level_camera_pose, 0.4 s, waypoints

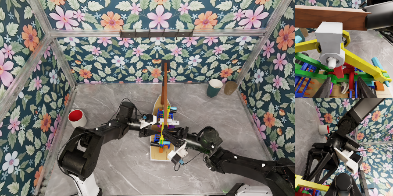R 79 677 352, -93 0 35, 2 -100 4, 18. L 52 755 417, 96 27 -2, -6 14 -99, 45. Camera 900, 0 78 63, 100 0 0
R520669338407500535502400504018 L513689354596527498494514401045

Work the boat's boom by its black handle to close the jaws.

R520669338407500535502400504005 L512689354596526498494512401046
